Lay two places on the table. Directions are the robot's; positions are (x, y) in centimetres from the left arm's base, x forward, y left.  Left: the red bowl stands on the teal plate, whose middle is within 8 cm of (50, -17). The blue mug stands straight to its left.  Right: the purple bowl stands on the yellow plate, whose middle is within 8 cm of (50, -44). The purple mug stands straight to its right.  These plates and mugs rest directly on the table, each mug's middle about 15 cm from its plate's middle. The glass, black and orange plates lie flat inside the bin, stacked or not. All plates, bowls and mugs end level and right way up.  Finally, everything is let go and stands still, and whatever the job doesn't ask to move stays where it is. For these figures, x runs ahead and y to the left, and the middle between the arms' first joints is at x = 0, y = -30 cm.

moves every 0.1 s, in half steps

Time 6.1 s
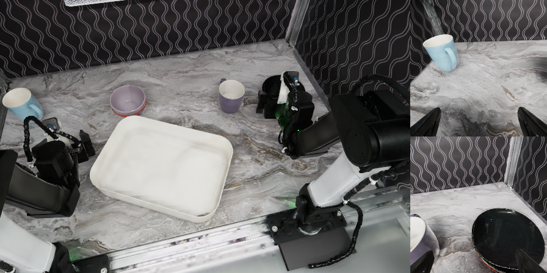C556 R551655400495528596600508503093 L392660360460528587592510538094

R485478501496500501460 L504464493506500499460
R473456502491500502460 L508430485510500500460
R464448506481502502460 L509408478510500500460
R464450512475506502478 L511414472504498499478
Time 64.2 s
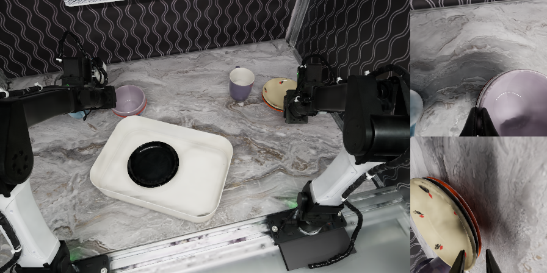C556 R565674397499584554497554416024 L419665399510575566599490496007

R501504496
hold
hold
hold
R500500498500500500476
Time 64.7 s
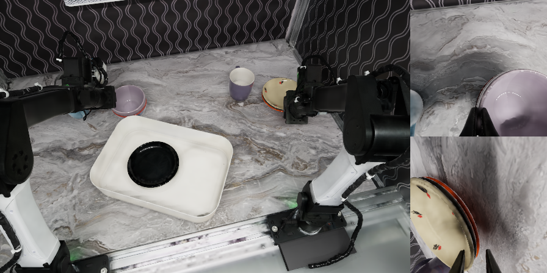C556 R565674396499584554497554416016 L419665399510575566599490496007

R500500498500500500476
R500500498500500500492
R501502496
R501502496
R501502496
R501502496
R501502496
R501502496
R501502496
R501502496
R501502496
R501502496
R501502496
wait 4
R500476500502500500497
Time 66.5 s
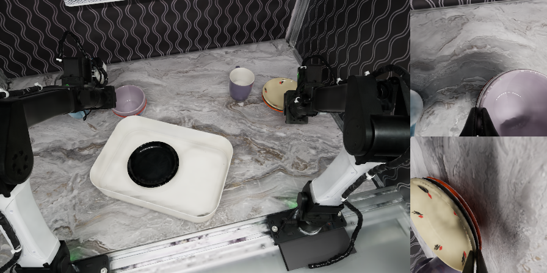C556 R565674396499584554497554416003 L419665399510575566599490496007

R500452502506500499497
R499432504506500499497
R499416514510500500497
R497392528516498500497
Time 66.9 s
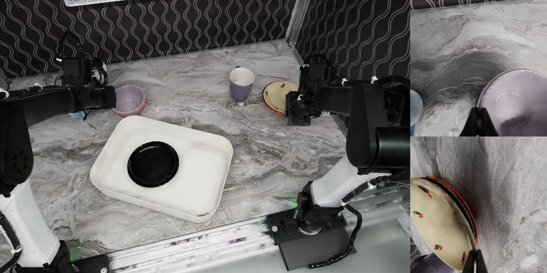C556 R565671391499587549497549413004 L419665399510575566599490496007

R495372538521494499497
R486348544525486500497
R475338544525480500497
R458358539522476501497
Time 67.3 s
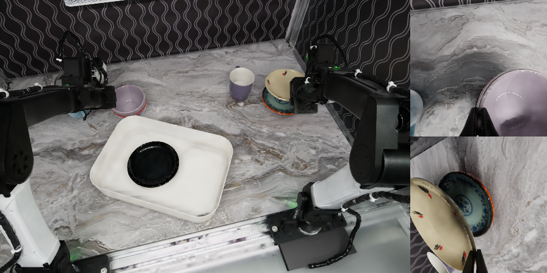C556 R564656393497586551502551414004 L419665399510575566599490496007

R441382531518476502497
R419416528514474503497
R402434530511472505497
R401440536515474506497
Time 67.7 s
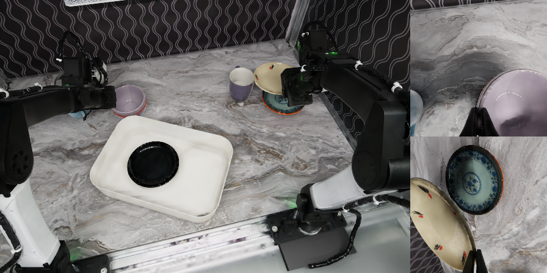C556 R554649391491587548513549414003 L419665399510575566599490496007

R402444543517476506497
R399444544521478507497
R397442546522478509497
R394442549524480510497
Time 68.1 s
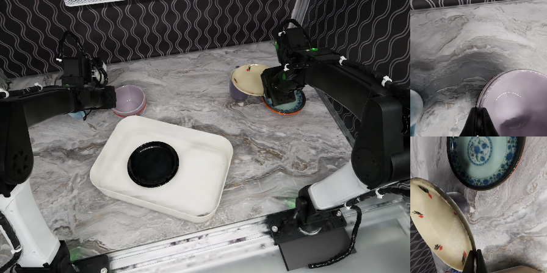C556 R539649390483588544526547416003 L419665399510575566599490496007

R395442551524484510497
R392444551526484512497
R420444551526492512497
R420448553528494513497
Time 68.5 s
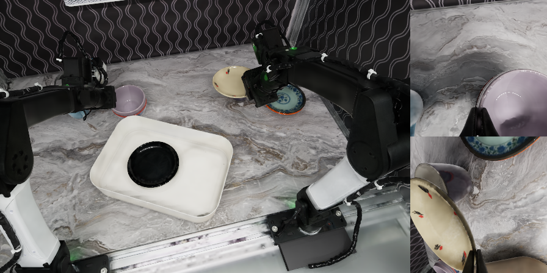C556 R527650389478589541535546419003 L419665399510575566599490496007

R413450558528494513497
R396452560530490513497
R383464559529490515497
R388474558529494517497
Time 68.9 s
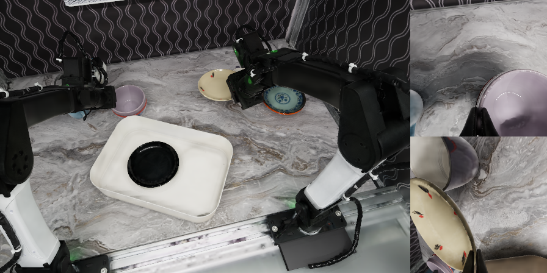C556 R515654390476589539542546422003 L419665399510575566599490496007

R402476559529500517497
R416492558529504517497
R429504559529506517497
R440514556527508517497
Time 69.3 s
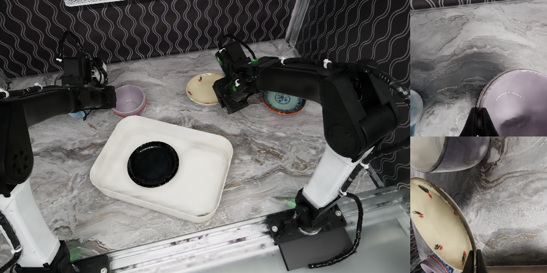C556 R507661391475588541543548424003 L419665399510575566599490496007

R448530547523508516497
R453528544523506516497
R454520547525506516497
R454506549525504516497
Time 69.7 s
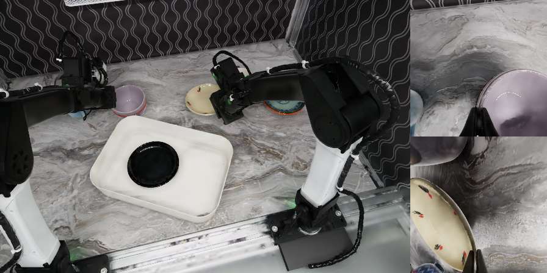C556 R505673391476588540543547423003 L419665399510575566599490496007

R456488549525504518497
R456482547525504518497
R459482544525504516497
R462486540521504515497
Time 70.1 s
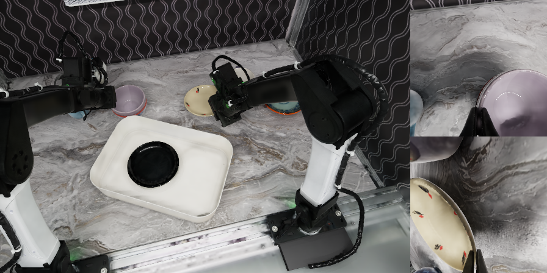C556 R504676393474587543542550424003 L419665399510575566599490496007

R465488537520504513497
R467492533518504512497
R471494528516504512497
R473498527514504510497
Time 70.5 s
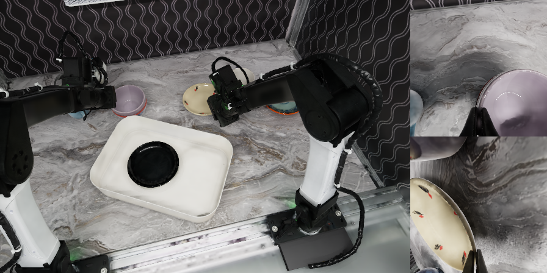C556 R503677394472584546540553426003 L419665399510575566599490496007

R474498523512504509497
R477496521511502507497
R479496518509502506497
R480496516507502504497
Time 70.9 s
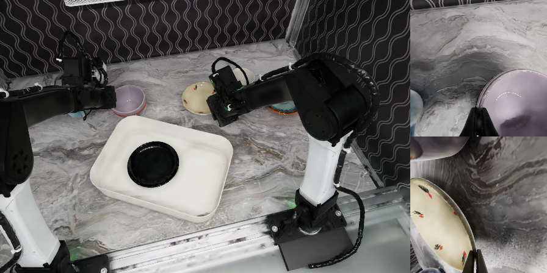C556 R502677395472583547539555426003 L419665399510575566599490496007

R480496516507502504497
R480496516507502504497
R480496514507502504497
R483496512507502504497
R488494509
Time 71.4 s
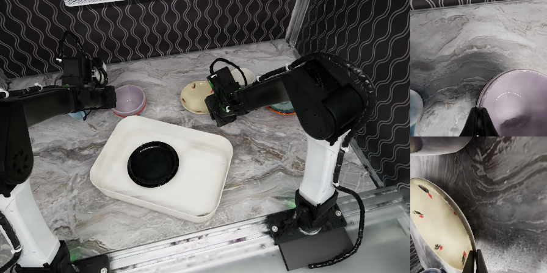C556 R500677396471582550539557428003 L419665399510575566599490496007

R492494508
R495494505
R497494505
R497494503
